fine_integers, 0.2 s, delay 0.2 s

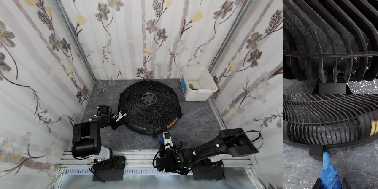R 101 -42 72, 78 22 -58, 18 -98 -13, 27. L 273 259 24, 31 -46 -83, -82 -57 1, 27. Camera -127 88 870, 62 0 -78, -3 -100 -2
10096,-4150,7207,-26251,-1439,-13193,2668,27267,25949,2377,24533,-12816,7322,2692

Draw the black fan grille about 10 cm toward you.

10412,-7369,7448,-25879,-2257,-13103,0,33362,28447,2672,21740,-16240,6893,0
